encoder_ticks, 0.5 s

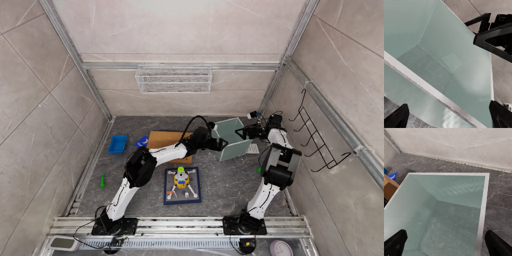R joints -23 111 84 -32 -55 -32, 470 -357 178, 59 64 -50, 55 -77 -33, 95. L joints -49 133 103 4 14 -31, 399 -218 151, 38 -82 -43, -59 -57 57, 95. Camera -131 -48 905, 65 -1 -76, 0 -100 1
1792,3315,3009,1679,1425,1685,95,1496,3565,3221,2096,2210,1690,95

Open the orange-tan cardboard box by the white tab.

1778,3334,3077,1590,1413,1658,95,1504,3500,3175,2083,2214,1697,95
